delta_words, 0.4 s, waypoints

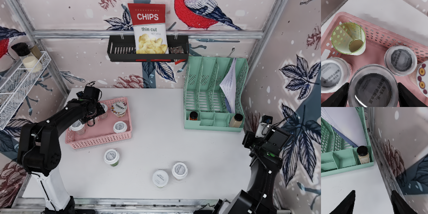R 416 691 408, 25 59 77, 95 1 -31, 54. L -365 764 578, -30 83 47, 82 -3 57, 72. Camera 877, 0 77 64, 100 0 0

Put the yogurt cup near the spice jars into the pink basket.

R down 1 tipaway 0 open 1 L left 3 down 45 tipnear 3 cw 1 close 4
